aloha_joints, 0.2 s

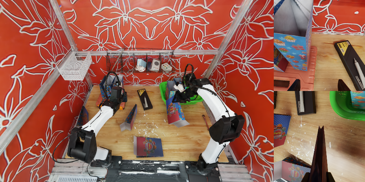R joints 14 104 106 -77 -23 5, 357 -147 225, 15 44 -89, 21 -89 -40, 24. L joints -14 78 56 -10 -10 -10, 415 239 218, 86 -2 -52, 2 -100 7, 50. Camera -151 72 881, 67 6 -74, 7 -100 -2
[-0.239, 1.366, 0.985, -0.169, -0.172, -0.174, 0.53, 0.249, 1.814, 1.853, -1.349, -0.395, 0.095, 0.25]

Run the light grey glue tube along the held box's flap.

[-0.347, 1.463, 1.082, -0.275, -0.324, -0.304, 0.53, 0.171, 1.738, 1.854, -1.361, -0.532, 0.045, 0.21]
